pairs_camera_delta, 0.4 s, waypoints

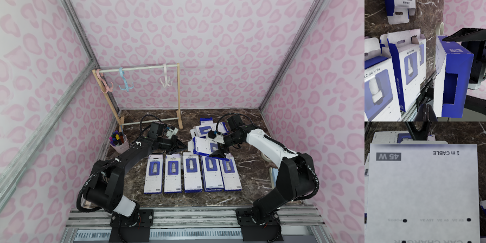R 154 142 812, -75 43 51, 1 -76 65, 89. L 13 137 797, 90 22 38, 43 -59 -68, 0. Camera 876, 0 -64 -77

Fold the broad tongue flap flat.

R: position x=-11 y=+7 z=-4 rotation rx=+0.1 ry=-1.1 rz=-1.5 grip=-2 | L: position x=+11 y=+7 z=-6 rotation rx=-1.7 ry=+1.2 rz=+0.6
